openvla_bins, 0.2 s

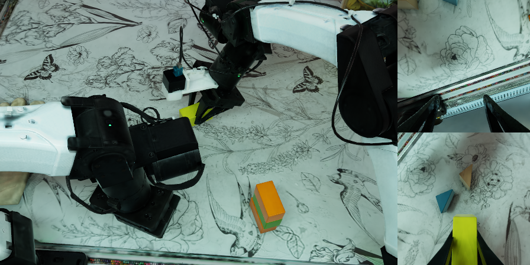R -5 -36 782, -50 67 55, -42 -74 52, 29. L -90 133 638, 5 52 85, 91 32 -25, 73. Camera 701, 1 -55 -83

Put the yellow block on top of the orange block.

140 136 109 128 130 130 0 128 128 128 128 128 128 194
